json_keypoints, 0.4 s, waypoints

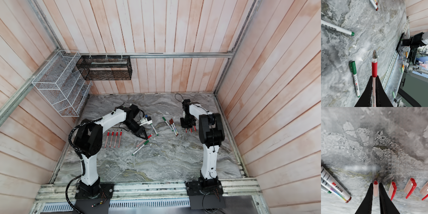R 382 -258 13, -2 0 -100, -1 -100 0, 14. L 274 27 90, -37 -62 -69, -55 -46 70, 8. Camera -122 -56 889, 63 -2 -78, -3 -100 0
{"right": {"points": [384.6, -258.3, 133.3, 382.1, -240.9, 13.4, 381.7, -274.8, 13.3]}, "left": {"points": [318.3, 101.5, 173.5, 266.1, 21.1, 100.0, 281.2, 33.7, 80.7]}}

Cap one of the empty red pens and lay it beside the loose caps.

{"right": {"points": [386.7, -258.9, 133.2, 384.6, -241.8, 13.3, 384.1, -274.5, 13.1]}, "left": {"points": [318.4, 101.5, 173.4, 268.3, 22.8, 97.3, 279.2, 31.9, 83.2]}}
